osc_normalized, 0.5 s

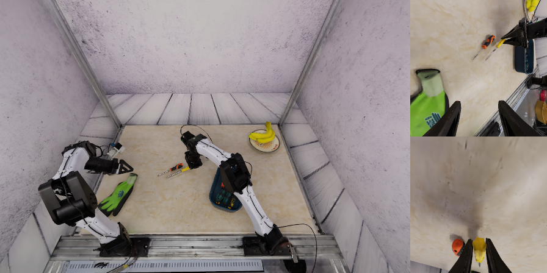R 393 39 32, 3 23 -97, -90 -41 -13, 17. L 299 334 158, 22 -64 -74, -25 -77 59, 51. Camera -131 -44 889, 66 0 -75, 0 -100 -1

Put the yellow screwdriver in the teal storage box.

[-0.091, -0.369, 0.156, 0.024, 0.016, 0.189, 1.00, 0.000, 0.000, 0.000, 0.000, 0.000, 0.000, -0.17]
